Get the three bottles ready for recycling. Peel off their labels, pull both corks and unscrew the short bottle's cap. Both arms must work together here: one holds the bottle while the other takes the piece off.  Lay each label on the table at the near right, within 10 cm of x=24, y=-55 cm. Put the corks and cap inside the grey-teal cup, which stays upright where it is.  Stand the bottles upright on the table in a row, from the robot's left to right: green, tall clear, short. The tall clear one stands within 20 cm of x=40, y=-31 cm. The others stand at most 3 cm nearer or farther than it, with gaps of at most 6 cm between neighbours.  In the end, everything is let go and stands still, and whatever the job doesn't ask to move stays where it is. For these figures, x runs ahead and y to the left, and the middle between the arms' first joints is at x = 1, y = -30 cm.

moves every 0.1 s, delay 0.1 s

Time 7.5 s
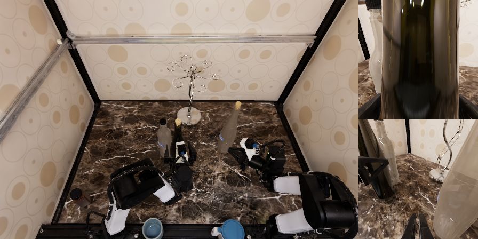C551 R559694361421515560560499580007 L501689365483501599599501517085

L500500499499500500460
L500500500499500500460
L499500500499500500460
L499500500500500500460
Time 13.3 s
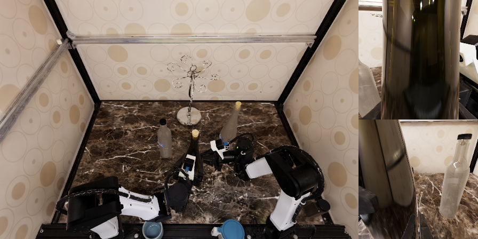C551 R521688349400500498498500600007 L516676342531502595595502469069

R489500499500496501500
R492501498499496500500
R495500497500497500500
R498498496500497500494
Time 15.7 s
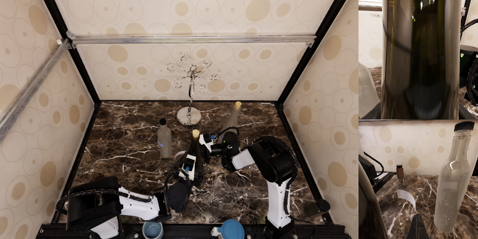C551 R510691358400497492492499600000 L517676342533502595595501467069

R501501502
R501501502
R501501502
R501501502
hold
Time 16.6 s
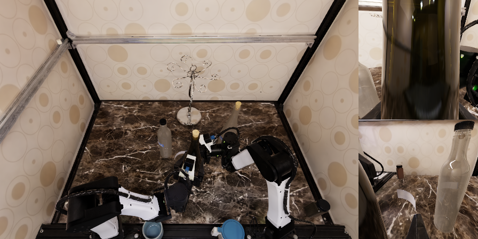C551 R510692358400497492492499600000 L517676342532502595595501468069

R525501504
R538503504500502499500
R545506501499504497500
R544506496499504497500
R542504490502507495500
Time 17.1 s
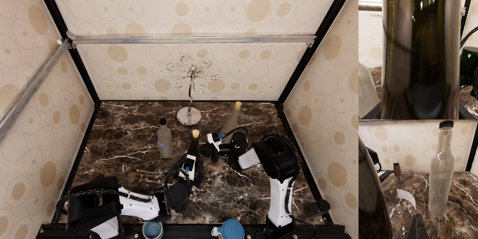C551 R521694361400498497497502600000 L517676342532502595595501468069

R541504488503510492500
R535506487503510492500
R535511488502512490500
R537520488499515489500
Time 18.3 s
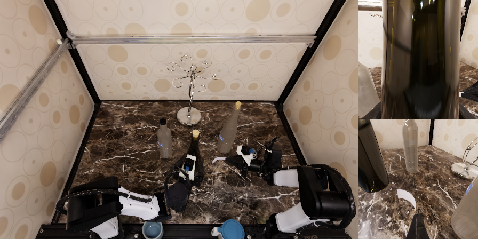C551 R558702354411523540541499591000 L517676342532502595595501468069

R536523482493514490500
R533521483493513491500
R533522481492513491500
R533523480491514491500
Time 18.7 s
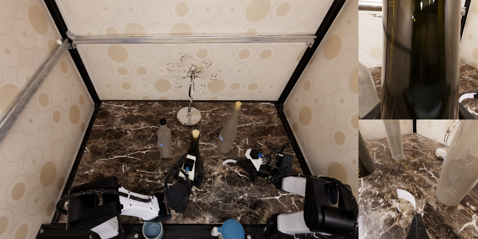C551 R570706352422532553555498583000 L517676342532502595595502468069

R531521480491513492500
R527523481492511493500
R524526481492510494500
R515527483493506496500
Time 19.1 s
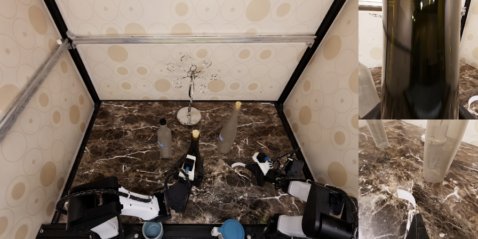C551 R581711349434541562568498573000 L517676342532502595595502468069

R506525485494503497500
R498517488496500499500
R497510491
R497504494500499499524
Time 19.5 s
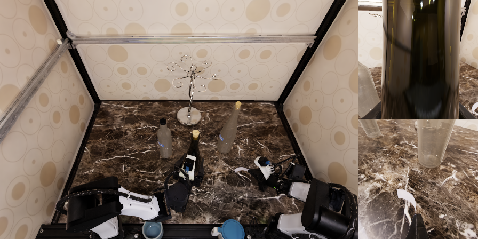C551 R584717347438546563572500570000 L517676342532502595595502468069

R497504494500499499524
R497504493500499500517
R497504492
R497503493
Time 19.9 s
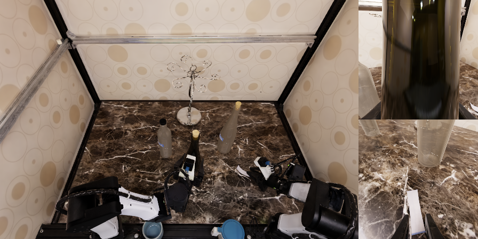C551 R584718347438547563572499570024 L517676342532502595595502468069

R498501496
R500491497 L501500502500504500490
R501483496 L502501503500508500490
R499469496500498501500 L504502505500514499490
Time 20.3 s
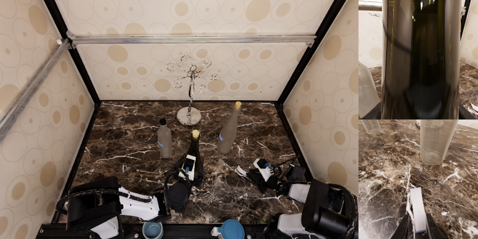C551 R584718345439547563571499570024 L517676342533503594594502467069

R496458498500497501500 L505499507501519498490
R494460498499497502500 L508495506501519497490
R487462495497496504505 L511492503501521496490
R481464493495494505505 L514491500501522496490
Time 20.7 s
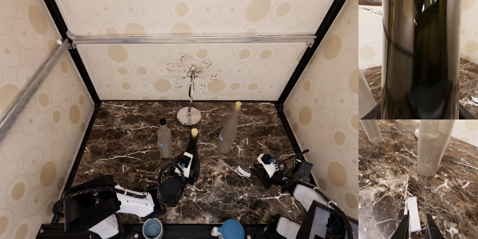C551 R585706346440546565571493570025 L516680345544505589589504455069

R477460494495493505500 L513491500501523496490
R483468496496496505500 L511492498501518496490
R482468497496497505519 L511492498501518496490
R480467496495497505519 L511492497502519496490
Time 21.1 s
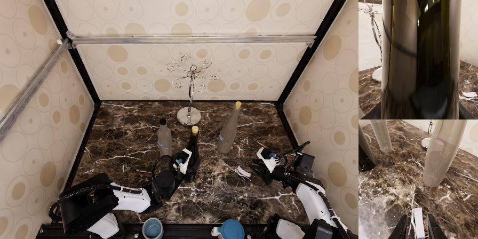C551 R580695346435545561566494575033 L517680347558506581581503441069

R477458499497496504510 L509491500502521496490
R484465501498498502500 L508490499502517496490
R483468500497499502509 L510490498502518495490
R481468500495499502509 L512491497502520495490
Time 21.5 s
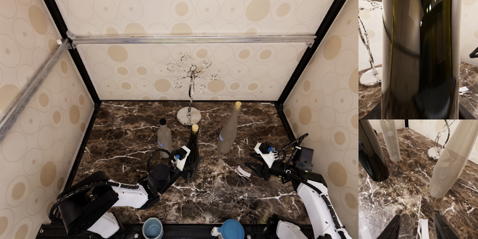C551 R574685345430544557562496579049 L518681349569507572572501431069

R477461501497498502505 L511491500502521496490
R484466502 L510490500503517496490
R483468502498501501500 L512486499503518495490
R480468501497501501500 L514483499504520494490
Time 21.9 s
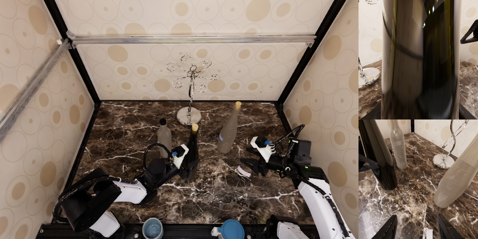C551 R567675346427544553558497581055 L518684350579509561561499421069

R475461502498500501500 L513481503505521494490
R483467503 L511480503505517494490
R483469504499502501500 L512481501505518494490
R479470504498502501500 L512482499505519494490
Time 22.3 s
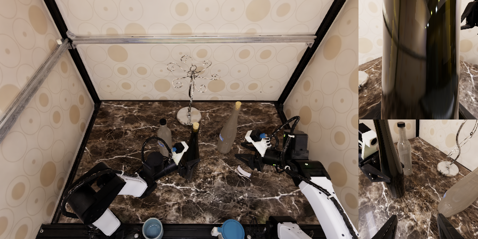C551 R559666346425543550555497584055 L520685351587509549549497413069

R472464504498500501500 L511484502505520494490
R480469505 L508485501505516495490
R481471506499503501500 L507488499505514495490
R478472505499503501500 L507492498505512495490
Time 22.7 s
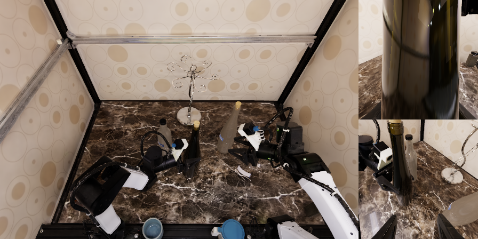C551 R551658346423544547552498586055 L521685353593507536537496407069

R470466504 L507496500505511496490
R478470505500503501500 L505495502504509496490
R479471506500504501500 L504494501505506496490
R476472507500504501500 L503494501505504496490
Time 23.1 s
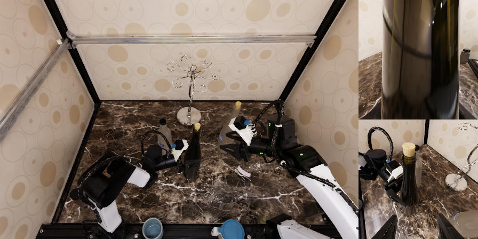C551 R542650346422544545549498587055 L522688352596506529529495404069

R468468505500502502500 L503498501505503496490
R476472506501503502500 L503498502504503497490
R478479510501504502500 L502499502504502497490
R477485512500504502500 L502498502503502497490
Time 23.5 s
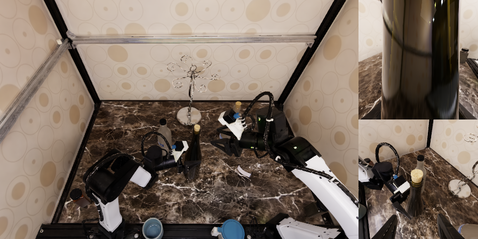C551 R533644347422545543548498588055 L523689352596504527527497404069

R474487512501503502500 L501500502503502498490
R476485512502503503500 L501501502
R483482511504504503500 L501502502
R486481511505504504500 L501502502
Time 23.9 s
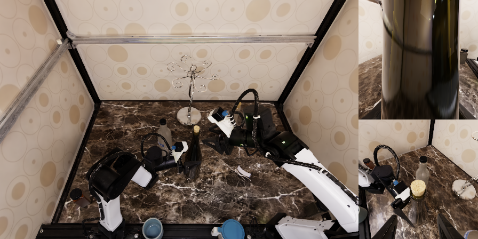C551 R526646348423548541547500588055 L523689352596502526526499404069

R487482511505504504500 L501503502
R488485511504503505500 L501503502
R488486511504503505500 L500504502
R488486511504503505500 L500505502
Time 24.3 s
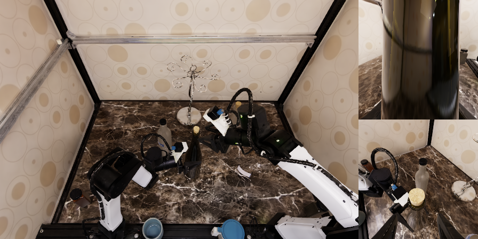C551 R523646350423548543548500588055 L523689352597501526526499403069

R488486510504502504500 L500505502
R488487510504502504500 L500506502
R490485508504502504500 L500506502
R492482506504502505500 L500505503
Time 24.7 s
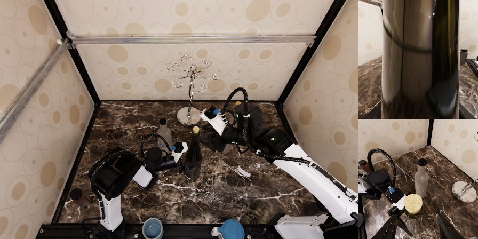C551 R521647352424548543549500587055 L523689352597501526526500403069

R494481505504502505500 L500505503
R495481505504502505500 L500505503
R495481505504502505500 L500505503
R495481505504502505500 L500505502
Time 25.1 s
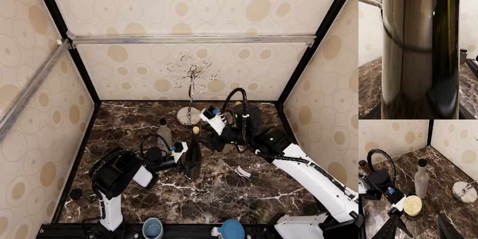C551 R521647352423548543549500587055 L523689352597500525525500403069

R495484505504502504500 L500505501
R497491503503501502500 L500505500
R498497502 L500505501
L500505501
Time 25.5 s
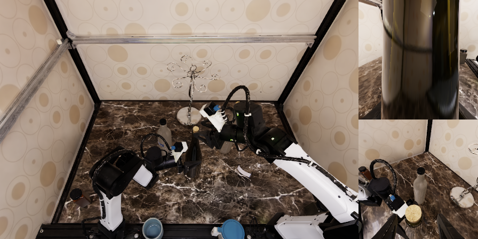C551 R520643353422543546550498587055 L523689352597500525525500403069

L500505500
L500505500
L500505500
L500505500
L500505500
L500505500
L500505500
L500505499
L500505499
L500505499
L500505499
L500505499
L500504499
L500505499
L500504499
R496499500499500500489 L500504499
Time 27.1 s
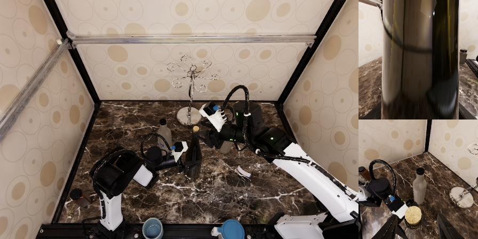C551 R519643353423543546550498586055 L523689352597500525525500403069

R492499501499500500489 L500504499
R488499503500500500482 L500504499
R487501505499501500488 L500504499
R491502505499502500494 L500504499
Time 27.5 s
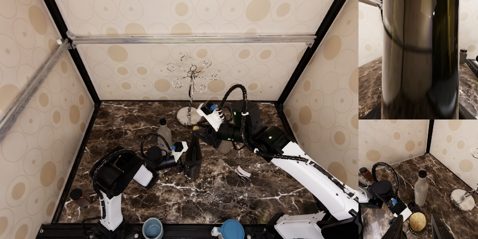C551 R516642353422543545549497587037 L523689352597500525525500403069

R496500505 L500504499
R500499504 L500504499
R500498504 L500504499
R500498504500502501467 L500504499
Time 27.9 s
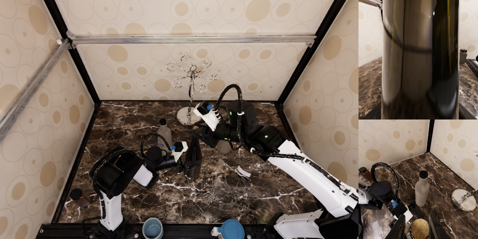C551 R515642354422544545549498587034 L523689352597500525525500403069

R500498503500502501467 L499504500
R499499501499500501481 L499504501
R499499501500500501481 L499504500
R499499501500500501481 L500503500
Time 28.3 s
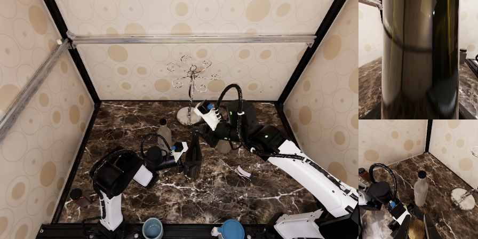C551 R515642354423544546551498586020 L523689352597500524524501403069

R499496501501499501490 L499512498495499503490
R499493500502499502490 L497521496491499505490
R499487499503499503490 L495531494488499507490
R499481498504499504490 L494541492485499509490
R499475498506498506490 L493551488482500511490
R500470497507498507490 L492558487479500512490
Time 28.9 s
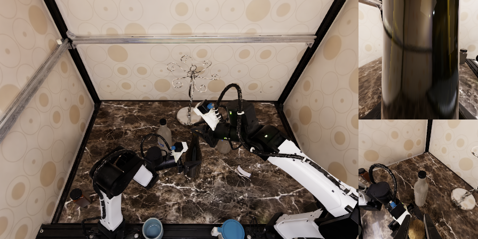C551 R515642354423544546551499586020 L523689352597500525525501403069

R500470498508499507490 L491559487478500513490
R501464498509499508490 L492559488478500513490
R501458497511499509490 L492559488478500514490
R502453496512499510490 L493559487478500514490
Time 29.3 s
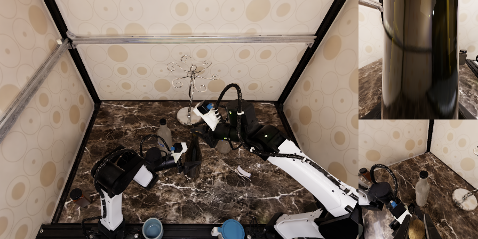C551 R515642354422544545550499587020 L523689352597498525525501403069

R502450496513499511490 L493559487478500514490
R502447496514499512490 L493559488477500514490
R502447496514499512490 L492559488477500514490
R502444496515499512490 L492559489477500514490
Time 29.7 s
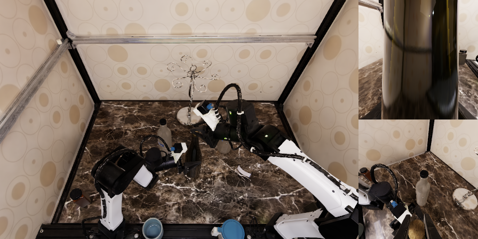C551 R515642353422545544549499587020 L523689352597498525525502403069

R502441495515498513490 L492559488477500514490
R503438495516498514490 L493559488477500514490
R503435494517498514490 L492559488477500514490
R502435494517498515490 L492559488477500514490
R502435495517498515490 L492559488477500514490
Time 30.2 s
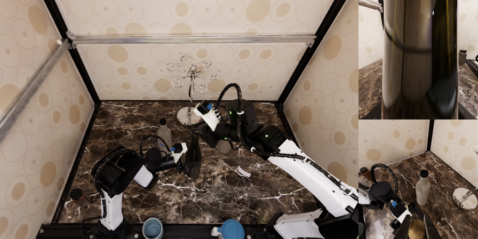C551 R515642353423545544549500587020 L523689351597498525525502403069

R502435495517498515490 L492559488477500514490
R502435495517498515490 L492559488477500514490
R502435495517498515490 L492559488477500514490
R502435495517498515490 L492559488477500514490
R502436495517498515490 L492559489477500514490
R501437496517498515490 L492559489477500514490
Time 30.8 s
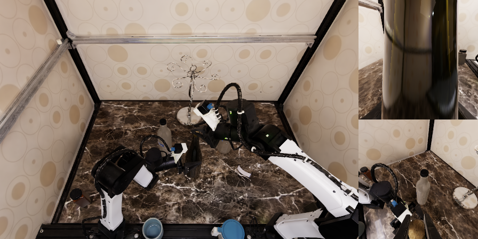C551 R515642353423546544549500587020 L523689351597498524524503403069

R500439497517498515490 L492559489476500514490
R500446497516498514490 L492559490476500514490
R496514505 L492559489477500514490
R480583526482502482490 L492559489477500514490
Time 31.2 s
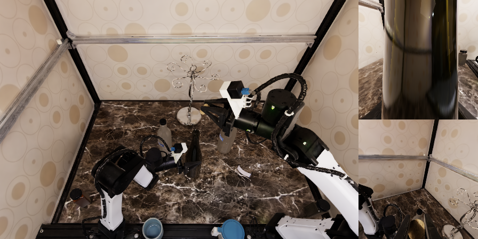C551 R522600343413502550549484586020 L523689351597498525525502403069

R473607536474503476490 L492559489477500514490
R480596528476503478490 L492559489477500514490
R494566513483503484490 L492559489477500514490
R504528500492502492490 L492559489477500514490
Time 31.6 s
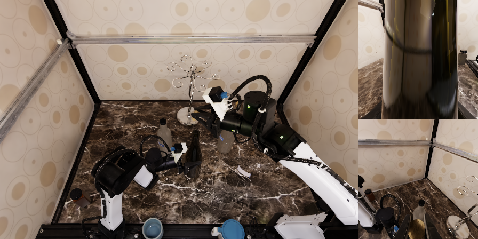C551 R514621352415521548547491588020 L523689351597498525525502403069

R505509497497501497490 L492559489477500514490
R503504497 L492559489477500514490
R502502498 L492559489477500514490
R501502499 L492559489477500514490
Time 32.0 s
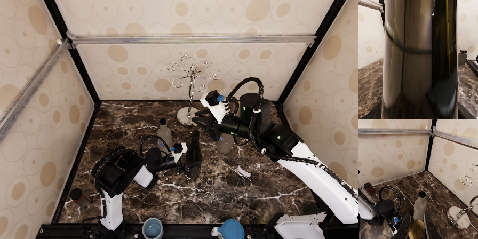C551 R515625352417527548548492587020 L523689351597498525525502403069

L492559489477500514490
L492559489477500514490
L492559489477500514490
L492559488477500514490
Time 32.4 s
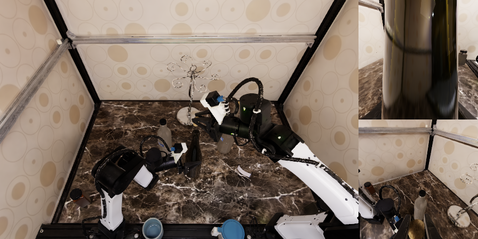C551 R515625352417528548548493587020 L523689351597498525525502403069

L492559488477500514490
L492559488477500514490
R507499495 L494544492482500511490
R513500491500500499490 L496529495487501508490
R513499490 L497527496488501508490
R509506485498496496490 L499513499492500505490
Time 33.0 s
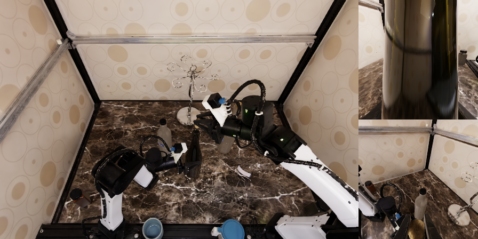C551 R517625350417528548548492587020 L523689351597498525525502403069

R504517480496492493490 L500500502496500502490
R500521482494492492490 L500498503497500502490
R492527478493489489490 L500491502
R486530474492486487490 L499484501
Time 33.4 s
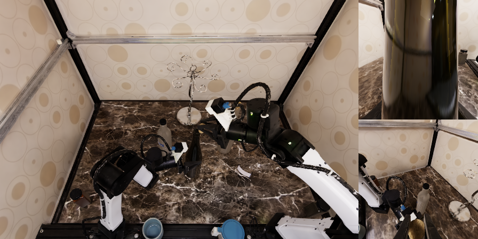C551 R519628345417533544544492589020 L523689352597500525525501403069

R485525477493487489490 L499484501
R482526476493486488490 L499473500
R481527474494486487490 L499460501
R482521476495487489490 L499458501503500497490
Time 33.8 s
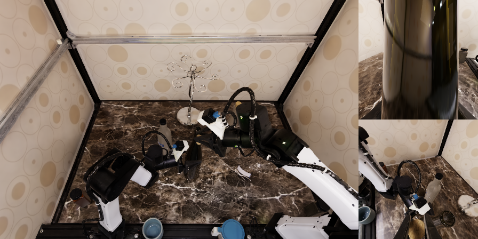C551 R515636339417545533533493594020 L523689352596506526526496403069

R482524475495486488490 L490452500506497495490
R482526474495486487490 L481446500510494492490
R483523475496487488490 L479444500512493491490
R483524475496488488490 L470443500515490490490
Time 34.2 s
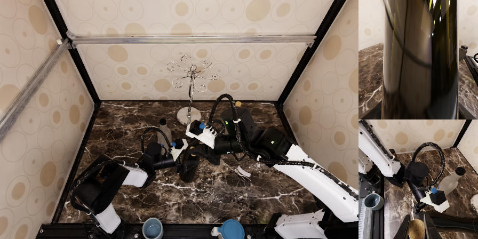C551 R510644332420556520520495598020 L519689351595515528530488405069

R484524477497489488490 L465442501518488489490
R483525476497489488490 L457441501520485489490
R487520483498492490490 L468441503521488489490
R487522483499492490490 L469440507522489489490
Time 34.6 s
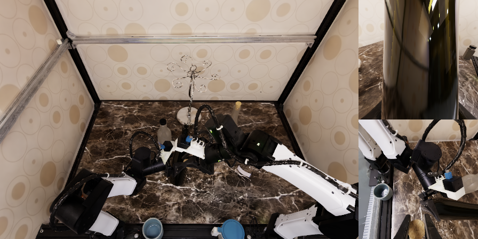C551 R504651324425566508508496600020 L507689349590518540542486410069

R485522481499492490490 L466440509523488489490
R481526476499490489490 L458439511524486490490
R485521482499492490490 L469438508525489490490
R486523482500492490490 L471438511525490491490
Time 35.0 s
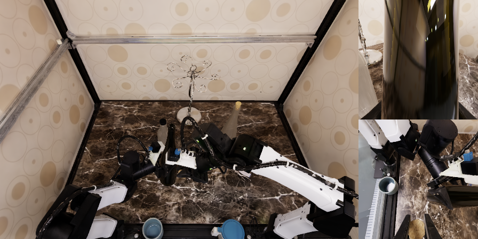C551 R500659317431573501498497600020 L495689351583519552555486418069

R485523481500492490490 L468439513525490492490
R481527475500490489490 L460438516526488493490
R485523480500492490490 L470437512527492494490
R485524481500493490490 L474439512527494495490
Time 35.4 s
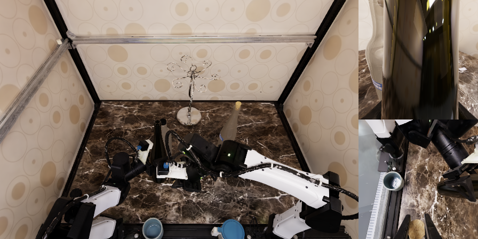C551 R495666311439579495489498599020 L482689355574519565567485428069

R485524480501493490490 L473439514527494496490
R481527475501492490490 L466438518528492497490
R485524480501494491490 L474438515528494498490
R486525481501494491490 L477438517528495499490
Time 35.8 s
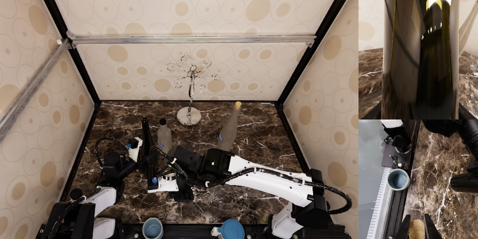C551 R490674304446584491481498598020 L471689360565519574576484437069

R485525480501494492490 L476437521529495500490
R481528475501493491490 L468437528529492501490
R485525479501494492490 L473438525529493502490
R484524481501495493490 L473438527528493503490
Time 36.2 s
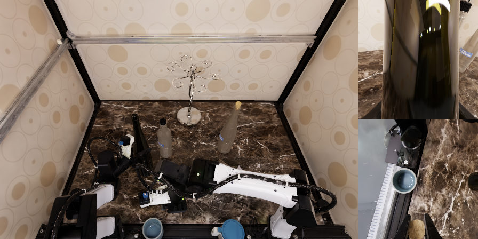C551 R485681297454588489474499597020 L462689365558518579581483444069

R483524481501496493490 L471438529528492505490
R479527476502495493490 L465439535528490506490
R483524479501496494490 L472439529528492506490
R486523482501497494490 L477442533528493507490
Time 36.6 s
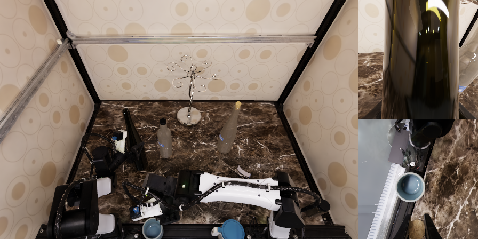C551 R481689291460591488468499595020 L454689372551517584586483452069

R487520486501498495490 L480446537528493507490
R487516488500499496490 L482446535527493507490
R491513490500499496490 L488454531526494507490
R495508494499501497490 L495461525524496507490
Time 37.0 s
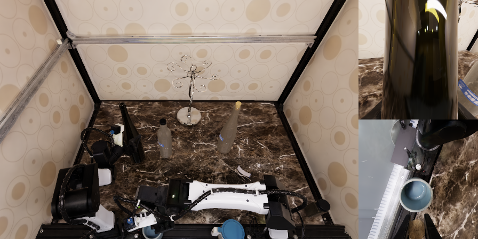C551 R478694287464592488464499593020 L449689381546514587588486455069

R496504497 L499464522523497507490
R497504497 L499470515520497506490
R497504497 L499475509518498505490
R497504497 L498479506516498504490
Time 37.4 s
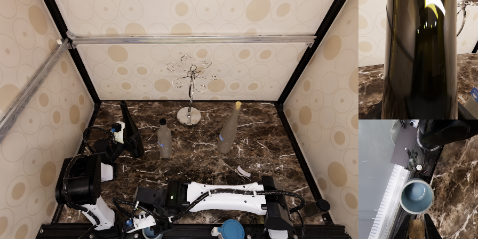C551 R477694286464593488464499593020 L449689386544509589590491457069

R498505497 L498482505514499504490
R501506497 L499484503512499503490
R502505498 L499487502510499503490
R502502499 L499490502509499503490
